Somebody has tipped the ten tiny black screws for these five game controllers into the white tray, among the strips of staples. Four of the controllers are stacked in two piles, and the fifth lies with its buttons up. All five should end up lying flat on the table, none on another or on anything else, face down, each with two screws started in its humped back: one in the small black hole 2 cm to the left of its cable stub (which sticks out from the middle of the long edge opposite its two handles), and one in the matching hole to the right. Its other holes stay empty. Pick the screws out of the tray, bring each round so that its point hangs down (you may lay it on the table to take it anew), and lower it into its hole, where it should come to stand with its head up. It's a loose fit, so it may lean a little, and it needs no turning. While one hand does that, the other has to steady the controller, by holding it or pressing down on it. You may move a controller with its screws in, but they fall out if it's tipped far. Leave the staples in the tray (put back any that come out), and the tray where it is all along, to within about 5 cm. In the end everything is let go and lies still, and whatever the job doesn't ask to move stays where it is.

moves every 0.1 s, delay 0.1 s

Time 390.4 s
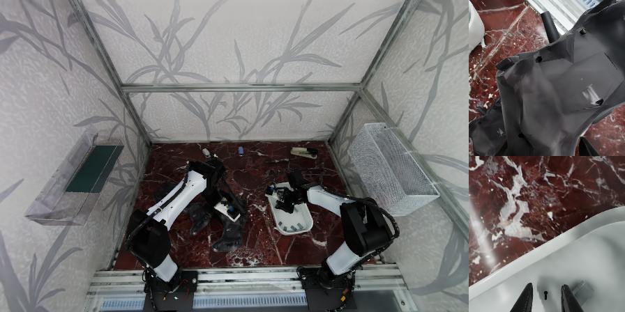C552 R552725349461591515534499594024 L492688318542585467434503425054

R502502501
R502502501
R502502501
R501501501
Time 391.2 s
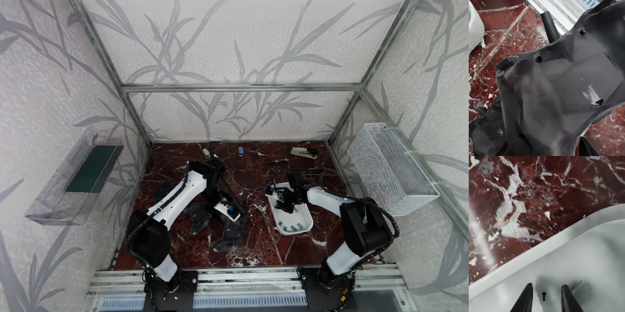C552 R552725349461591516535498594024 L492688318542585467434503425054

R501502499499501499495
R500503498498501499495
R500505498497501499491
R500505497497502500493
R500503498
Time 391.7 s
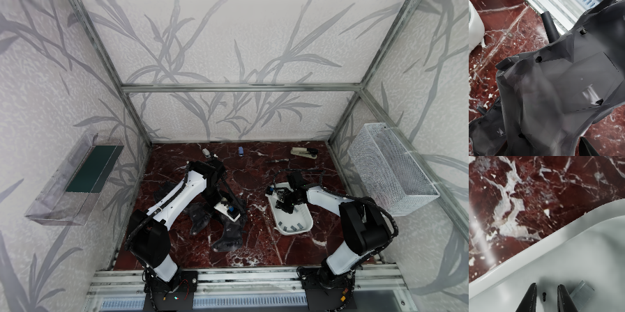C552 R552726349462591515536499593015 L492688318542585467434503425054

hold
hold
hold
hold
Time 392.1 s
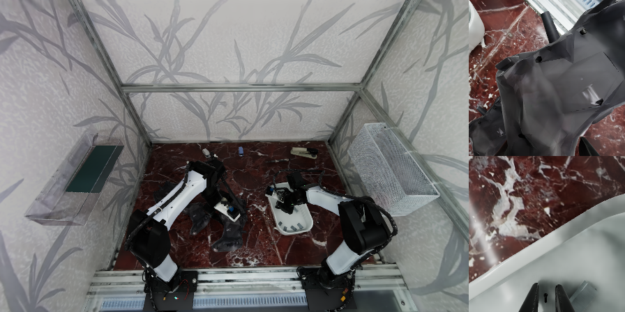C552 R552727349462591515537500593013 L492688318542585467434503425054

hold
R499502499
R499504499498499500500
R499504499
R499502500
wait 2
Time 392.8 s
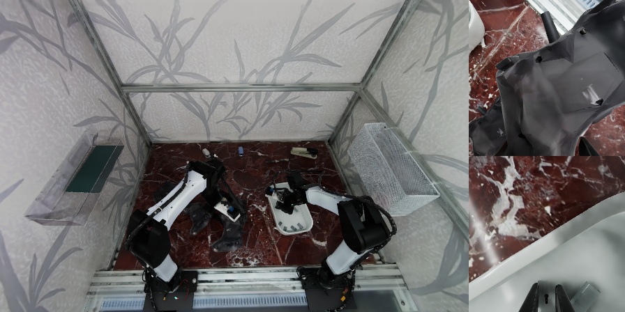C552 R552727349462592514537501593013 L492688318542585467434503425054

hold
hold
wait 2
R500501498
R500502498
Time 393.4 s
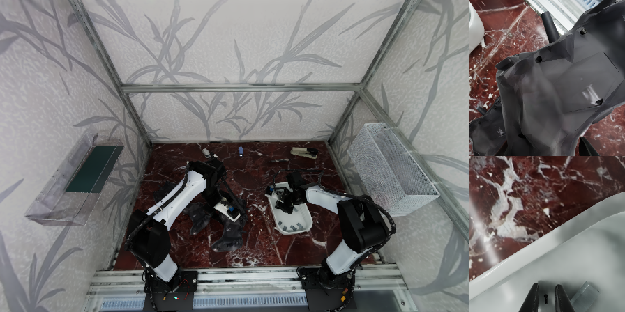C552 R552727349462591514537501593013 L492688318542585467434503425054

R500501498
R500501498
R500501498
R500501499
R500500499500500500500
R500500499500500500488
R500500500500500500488
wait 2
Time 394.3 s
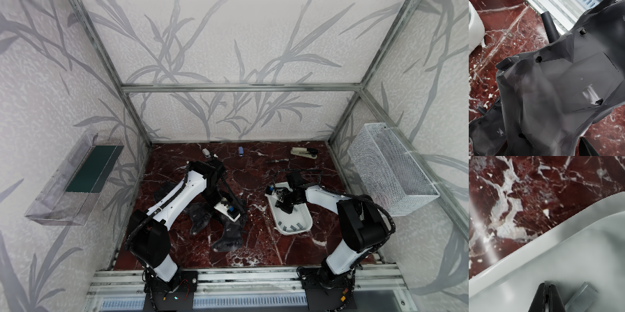C552 R552727349462591514537501593002 L492688318542585467434503425054

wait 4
R500493499
R500487499
R500487499
R500487501
R499487504503500500499
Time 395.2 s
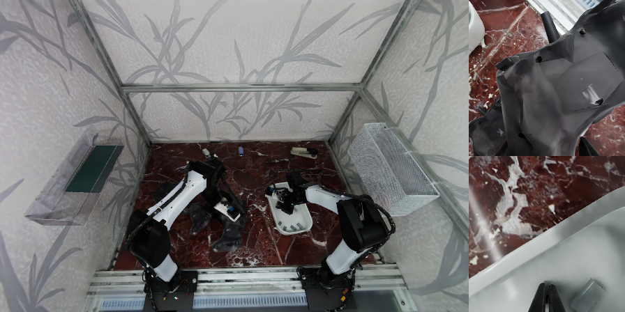C552 R552727348463592511537504593002 L492688318542585467434503425054

R499487506504500500499
R498487507504500501499
R498487507504500501499
R498487507505500501499
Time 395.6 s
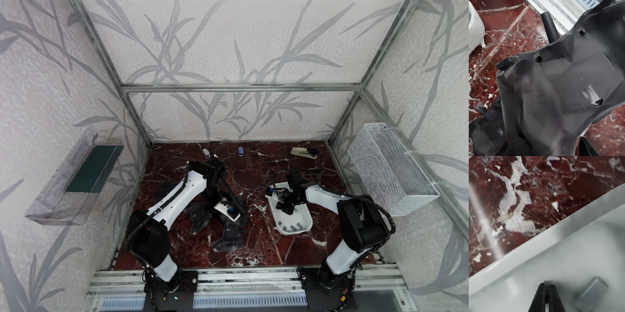C552 R553727347463592510537505593002 L492688318542585467434503425054

R498488509505500501499
R498492508504500501499
R499497506
R500500502
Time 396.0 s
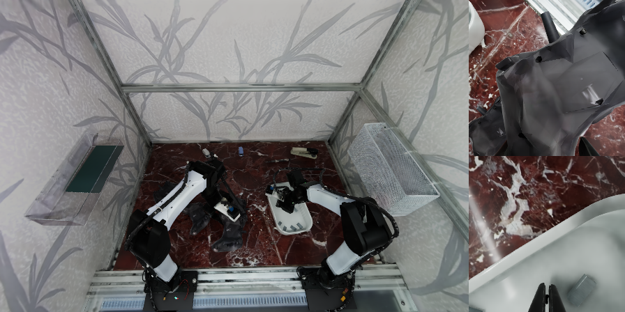C552 R552724348462592513537502593002 L492688318542585467434503425054

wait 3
R499478501502500502499
R499456501502500504499
R493441493504499510499
R486438483505497516499
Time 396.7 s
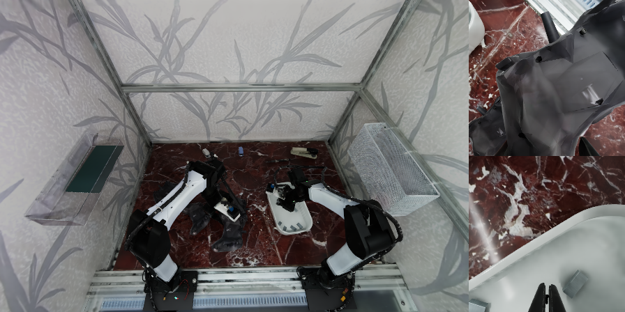C552 R552717350461591516536499593002 L492688318542585467434503425054

R481454467502496521499
R478469460500495524499
R476481457499494526500
R473481460500495527499
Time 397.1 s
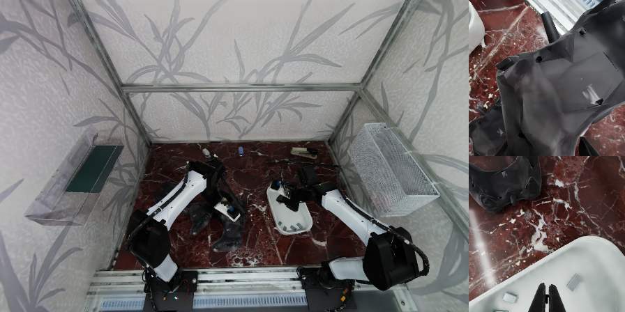C552 R547700343444580522533497594002 L492688318542585467434503425054

R470476467503495528500
R469472470505495529500
R468471470506494530499
R469471470506494530499
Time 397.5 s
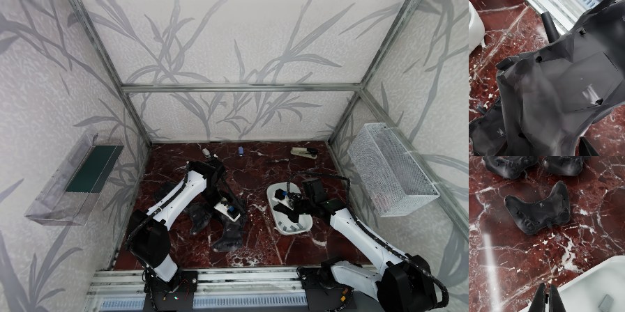C552 R541695331426564522529500596002 L492688318542585467434503425054

R469469471506494530499
R470466472506495530500
R471465473506495530500
R472464473507495530500
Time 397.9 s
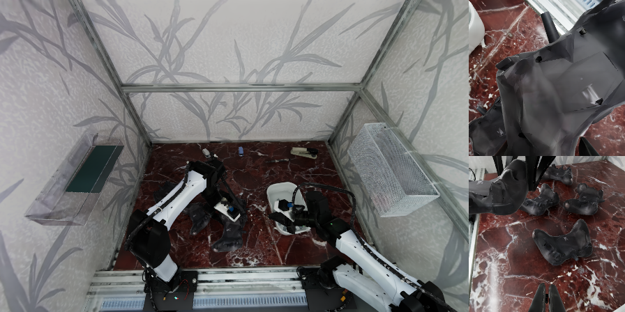C552 R533688320411541521523500597002 L492688318542585467434503425054

R474464476507496529499
R477466480507497526499
R482468488506499523499
R483473496506501519500
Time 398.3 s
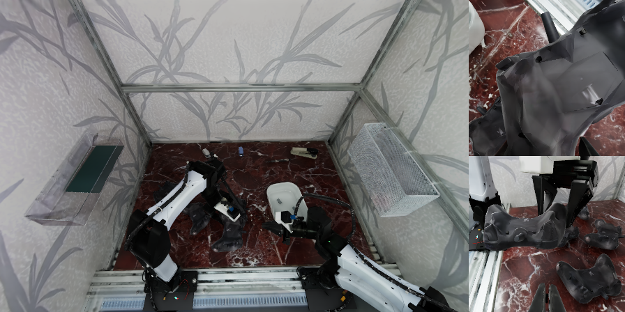C552 R525682310403518515516500599002 L492688318542585467434503425054

R485479501505503516499
R486484503504503513500
R489488504503503511499
R492488504504503510499
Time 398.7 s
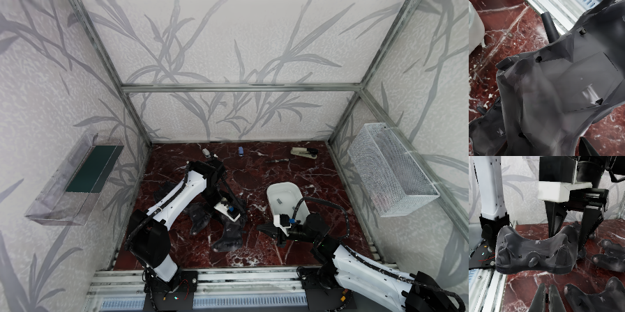C552 R519679307401506513513500599002 L492688318542585467434503425054

R493487503504503510499
R493489502504503509499
R493490501503502509500
R495491502503502508499
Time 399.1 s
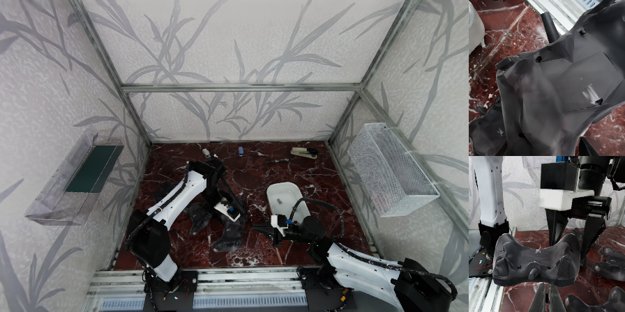C552 R516678307401501513513499599002 L492688318542585467434503425054

R499491503502503507500
R501491502502503506500
R502493502502502505500
R502496501501502503500
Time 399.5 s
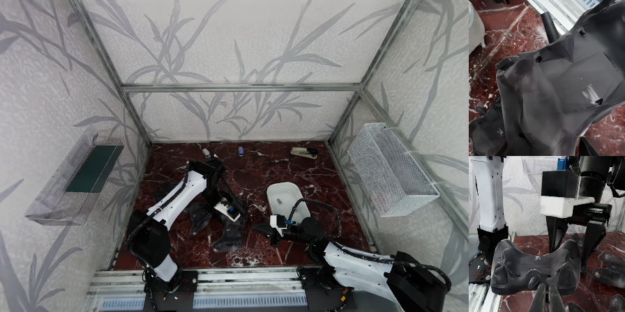C552 R515677307401497514514498599002 L492688318542585467434503425054

R502497502500502503499
R502498502
R501498501
hold
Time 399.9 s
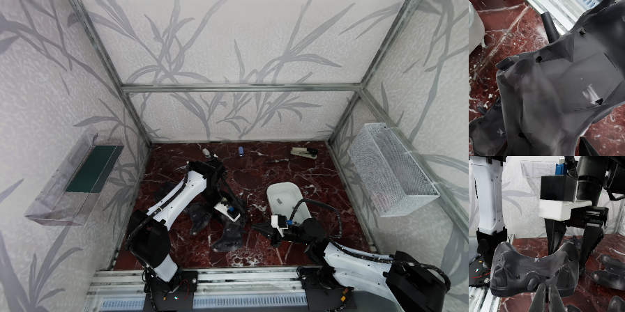C552 R515676307401495515515498599002 L492688318542585467434503425054

hold
hold
hold
hold
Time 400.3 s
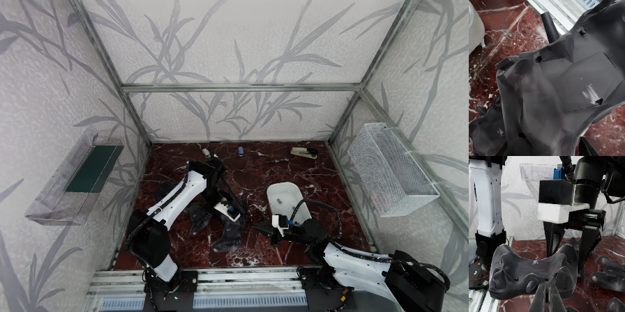C552 R515676308401494516516498599002 L492688318542585467434503425053

hold
R495496503502501501499
R491491506504503503500
R486490507504503503499
R484486508504503504500
R483482508505502505500
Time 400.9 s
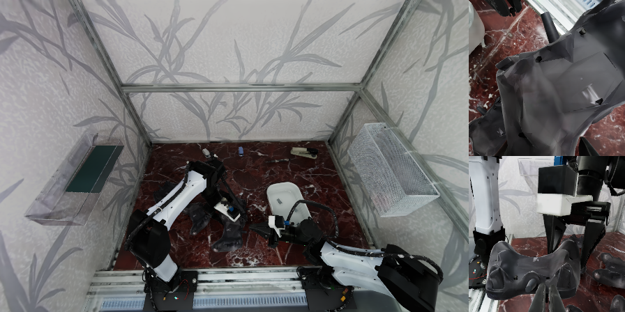C552 R513678308401495517517499599002 L492688318542585467434503425053

R482482508505502505499
R483485506504501504500
R485487504504500503500
R488488503504499503500
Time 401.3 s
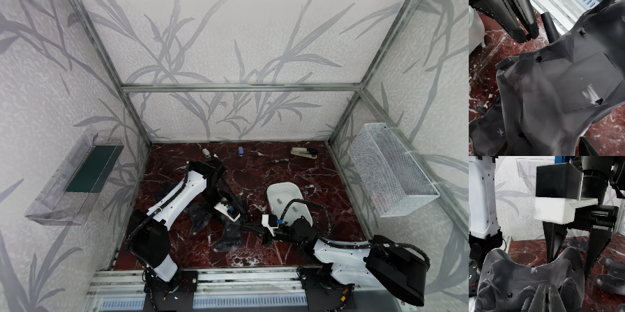C552 R508678309402495517517499599002 L492688318542585467434503425053

R490488503504499503500
R492491503503499502500
R494495502502499501499
R495498502501500500500
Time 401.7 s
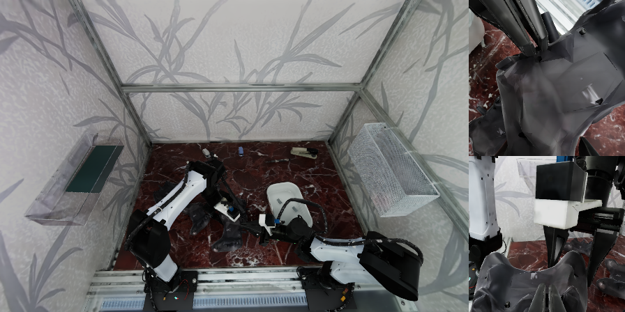C552 R505678309401494516516499599002 L491688318542585467434503425053

R496498502
R496498502
R497497502
R497495502
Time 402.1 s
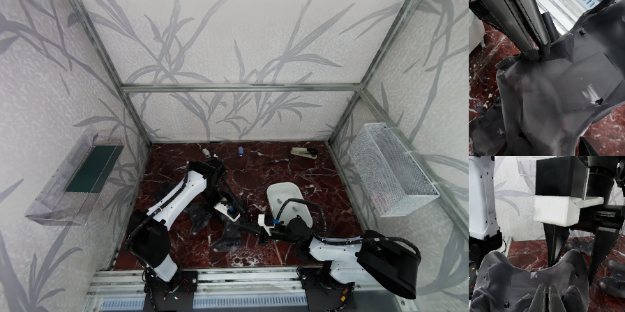C552 R505678309401495516516499599002 L491688318542585467434503425053

R497495502
R497495502
R497495502
R498496502
hold
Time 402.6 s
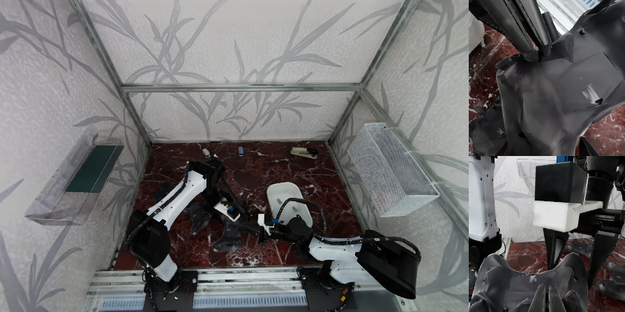C552 R505677309401494516516498599002 L491688318542585467434503425053

hold
hold
hold
hold
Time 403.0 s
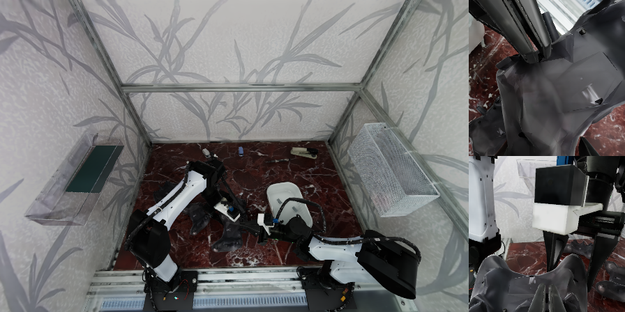C552 R504677309401494516516498599002 L491688318542585467434503425053

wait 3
R500501499
R500503499500499499500
R500505500
R500506500499500498499
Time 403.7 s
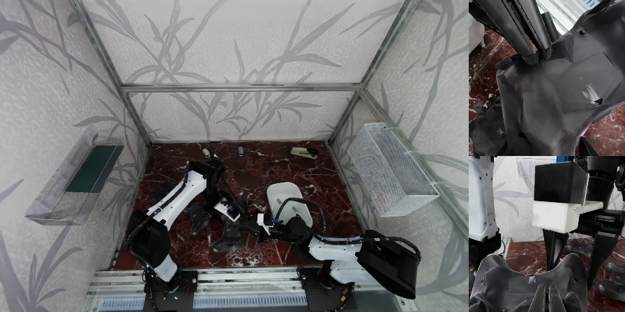C552 R504678309401495516516498599002 L491688318542585467434503425053

R500506498
R500506498
R501506499
R501506500
R501506500
R501506500
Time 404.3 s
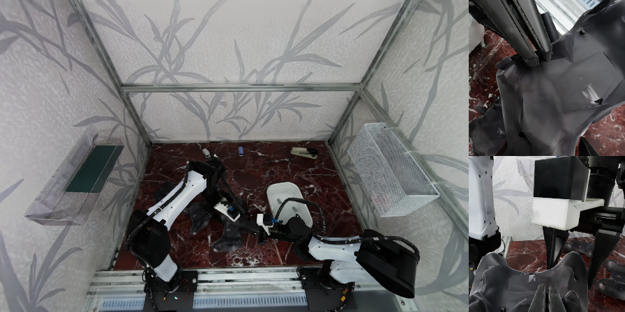C552 R504678309401495516516498599002 L491688318542585467434503425053

R501506499
R501506499
R501506499
R501506500
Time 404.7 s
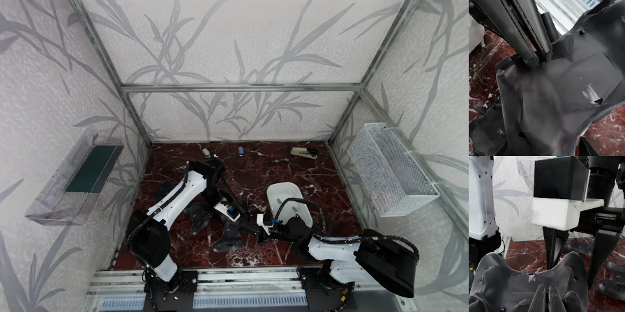C552 R504678310401495516516498599002 L491688318542585467434503425053

R501506499
R501506499
R501506499
R501506499
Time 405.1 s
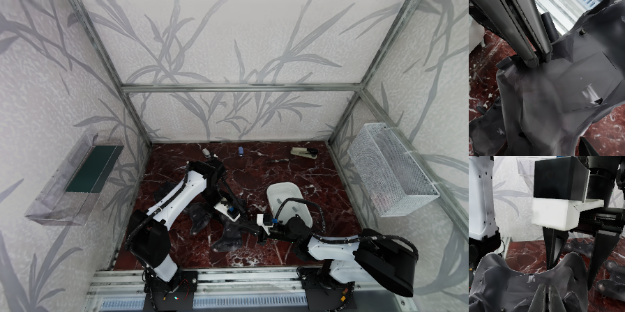C552 R504678310401495516516498599002 L491688318542585467434503425053

R501506499
R501505499
R500505499
R500505500
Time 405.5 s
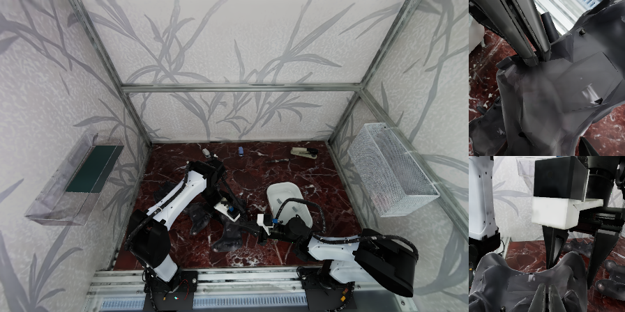C552 R504678310401494516516498599002 L491688318542585467434503425053

R500505500
R501501499
R501497499500499500500
R501498499
R501500500500499500499
R501501499499499499500
R500502499
R500502498
R500502499
R500502499
R500502500
R501502500
R501502500
R500502499
R500502499
R500502499
R500502499
R500502499
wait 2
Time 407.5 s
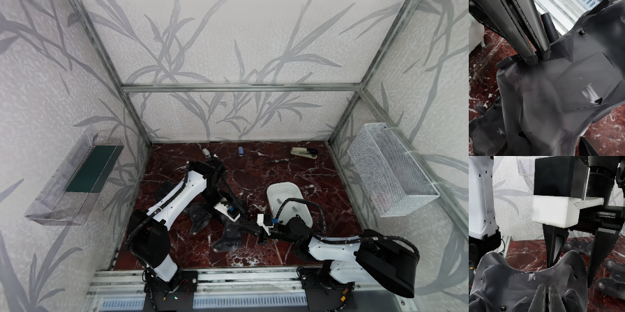C552 R504678309401495516516498599002 L491688318542585467434503425053

R500502499500500499514
R500501499500500499508
R500501500500500499505
hold
hold
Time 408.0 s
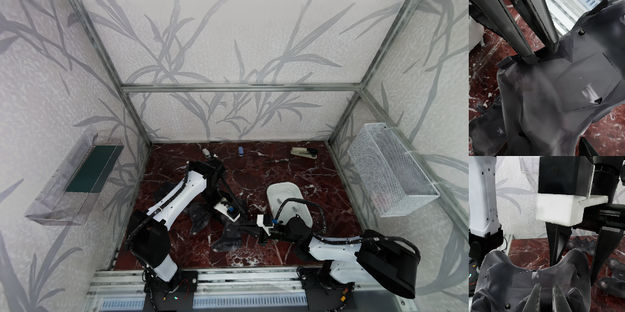C552 R504679309401496514515498599009 L491688318541585467434503425053

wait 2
R500498501
R500498501
R500493502501501502500
R501488502502501504500
R505485501503502505500
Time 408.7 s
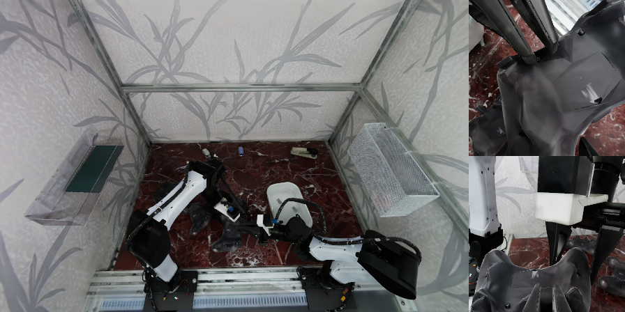C552 R505679309401497515515498599009 L491688318541585467434503425053

R508482500504502506500
R521481498504502506500
R532480496504502506500
R531475496504500506516 L498501500
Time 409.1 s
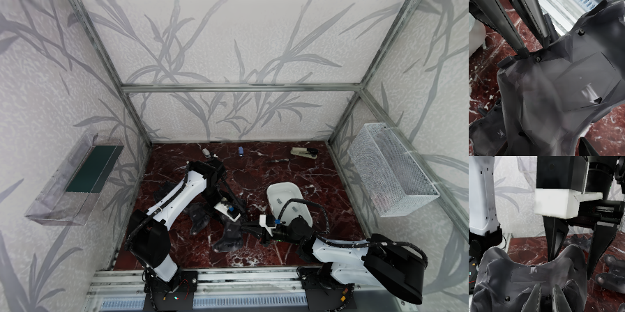C552 R508679309402498517517499598009 L492687318543584466434503425053

R522466494505498507516 L496502501
R513465495505496507525 L499504516501494503490
R511469495504496506517 L502505531501488503490
R508470496505497506509 L504505538501486502490
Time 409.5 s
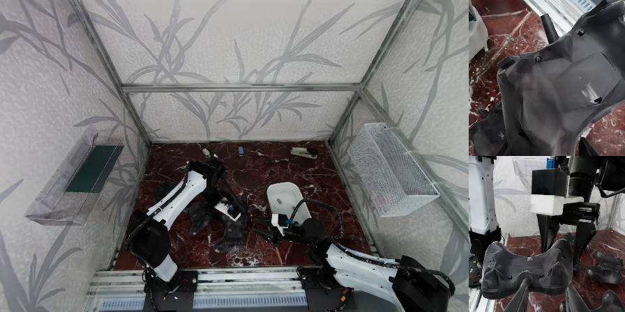C552 R517676309402498519520499598036 L493687318544583466436503423053

R504470496505497507500 L505509548501483502490
R501470496507497507500 L507510550500482502490
R499470498507498508500 L508509547501483501490
R499467499508498509500 L509508549501482500490
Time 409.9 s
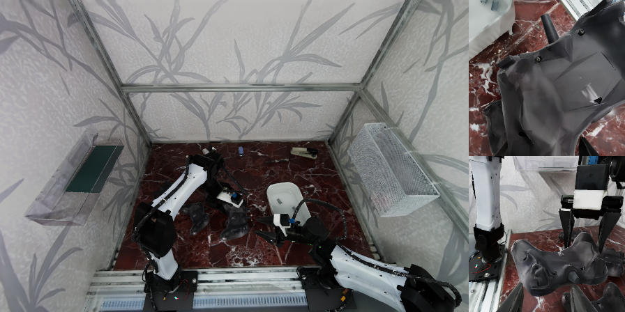C552 R518678308402501519519502598040 L494688330548583473449501414053

R499464499509498510500 L508507551501481500490
R499463499510498510500 L508507549501482500490
R500465499509499510500 L509507552501482499490
R500472499508499508500 L509508552501481499490
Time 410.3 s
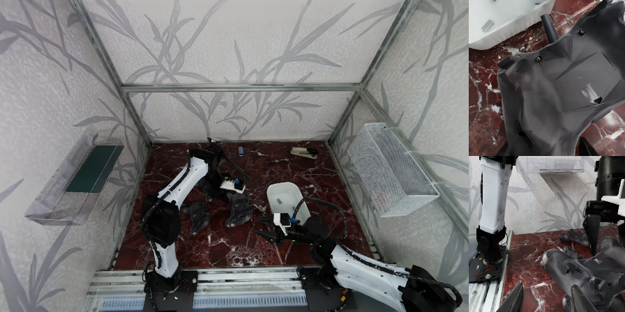C552 R518675308402499518518501598040 L496689343551584480465499406053

R501481499506500506500 L509507550502482499490
R500488500504500504500 L509507552502481499490
R501492500503500503500 L510506554502481499490
R500495501 L509505553503482499490
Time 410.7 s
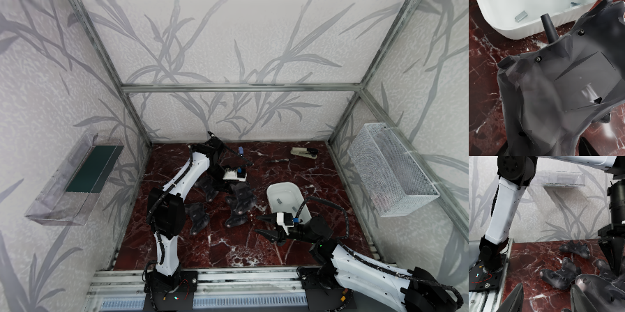C552 R518670308402493516516497599040 L498690354554583488482497402053

R500499501 L508506555503481500490
L507507556503480500490
R500503500 L506507554504481501490
R500503500 L504515554504481501490
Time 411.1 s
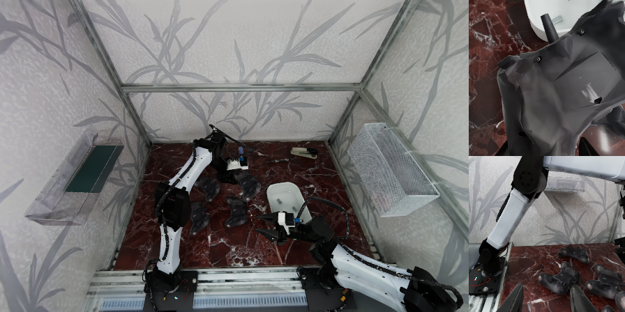C552 R518668308402491516516495599040 L501691367557582495499495400053

R500503500 L503522555504481502490
R500502500 L503524555506482503490
R500503500 L501533548507485503490
R500502500 L500539540508488503490
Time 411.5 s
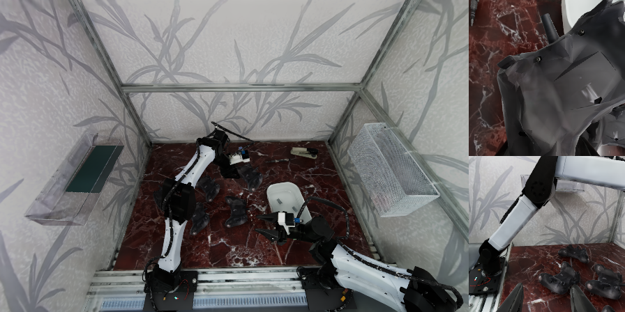C552 R518668308402491516516495599040 L503697377557582500514490401053

R500502500 L499542534509491502490
R500503500 L499549530509493503490
R500502500 L499549529509495503490
R500502500 L499544529510496503490
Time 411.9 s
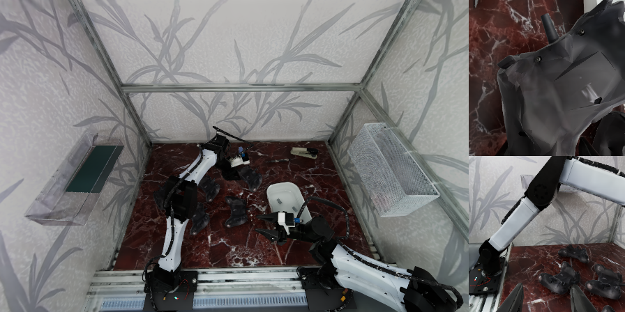C552 R518668308402491516516495599040 L504708379556583502521489403053

R500502500 L500535528511496502490
L499529526511497502490
L499525524511497502490
L498523523510498502490
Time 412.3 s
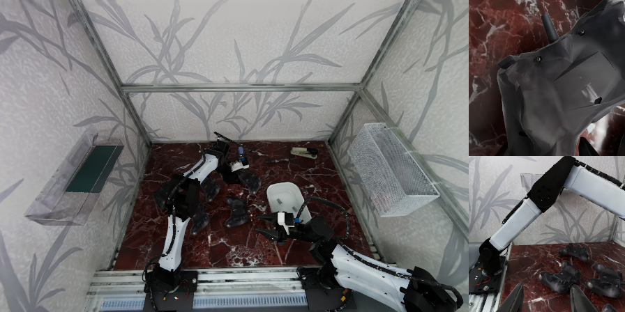C552 R518669308402492516516496599040 L504718381556583504522489403053

L497520521509498502490
L497518520509498503490
L497518519509498503490
L496518518508498503490
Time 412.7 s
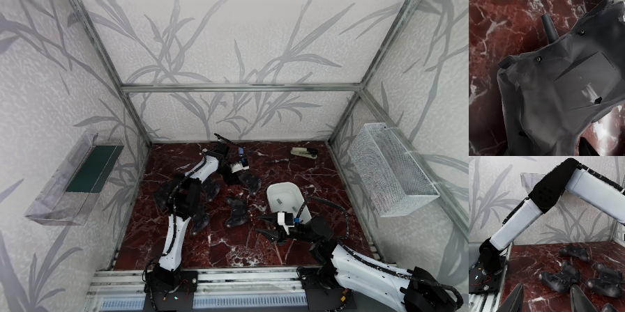C552 R518669308402492516516496599040 L504721382557582505522490403053

L496519518508498503490
L496520518508498503490
L496519518508498503490
L496515518508498503490
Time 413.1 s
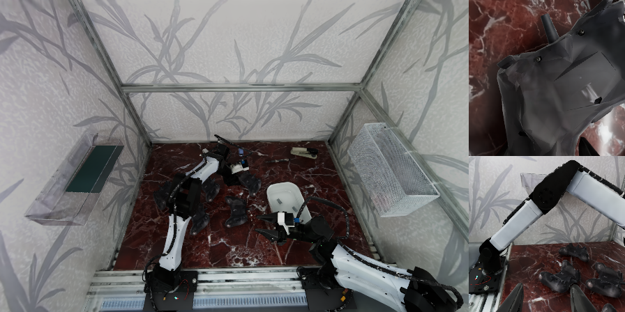C552 R518669308402492516516496599040 L504723382557582505522491403053

L496513518508498503490
L496511517508498503490
L496511517508498503490
L496511517508498503490
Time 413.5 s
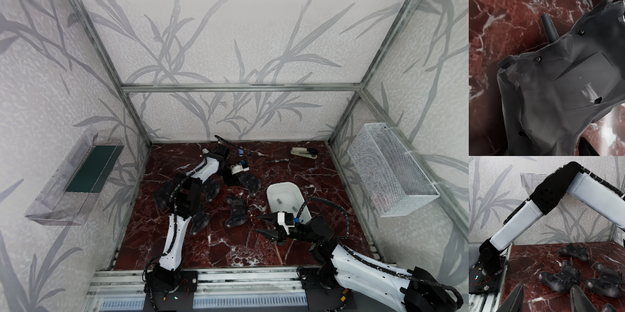C552 R518669308402492516516496599040 L504724383557582506522491403053

L496509516507498503490
L497506513506498502490
L498503509504499501490
L498502505
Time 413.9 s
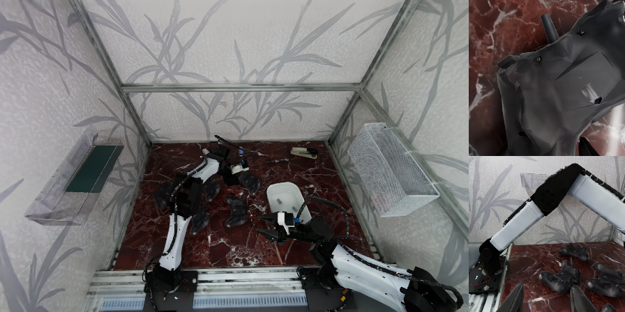C552 R518669308402492516516496599040 L504726386555583511524497403053

L498502502
L499502500
L499502499
L499502499
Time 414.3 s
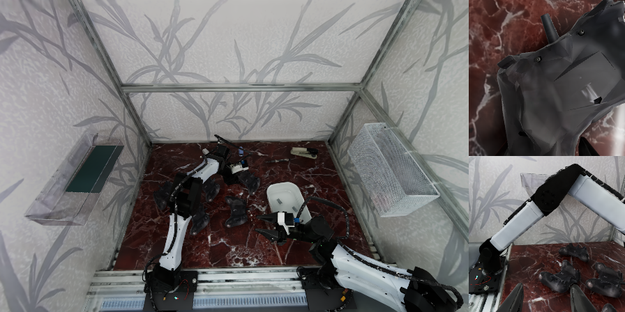C552 R518669308402492516516496599040 L504726387555583512524499403053

L499502498
L499501499
L499501499
L499501499
L499501499
L499501499
hold
L499502499
L499504498
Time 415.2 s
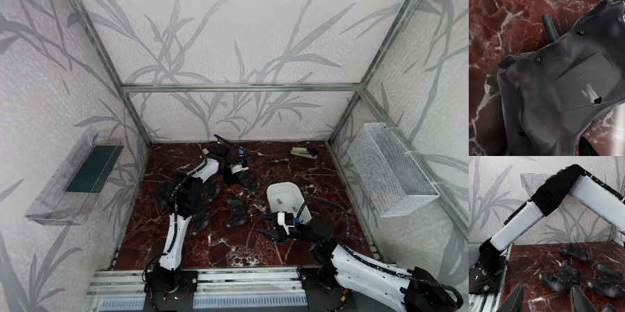C552 R518669308402492516516496599040 L504726387555583512524498403053

L500504498
L500504498
L499504498499500501520
L499504498499500501520
L499503499500500501518
